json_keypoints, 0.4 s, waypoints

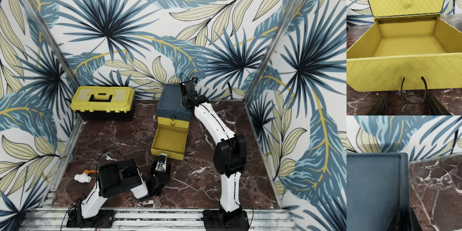R 535 -164 239, 74 -14 -66, -19 -98 0, 11. L 280 -16 23, 94 -19 -28, -21 -98 -4, 54. Camera -102 -60 920, 61 0 -79, 0 -100 1
{"right": {"points": [446.0, -147.6, 317.9, 537.9, -149.3, 239.3, 532.1, -179.5, 239.2]}, "left": {"points": [167.3, 6.4, 56.6, 272.4, -52.2, 20.9, 287.8, 19.8, 24.1]}}

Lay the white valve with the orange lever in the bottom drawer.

{"right": {"points": [446.1, -147.8, 317.9, 537.0, -154.8, 239.3, 533.2, -174.4, 239.2]}, "left": {"points": [156.7, 7.4, 66.2, 262.5, -52.2, 34.2, 277.7, 20.6, 35.0]}}
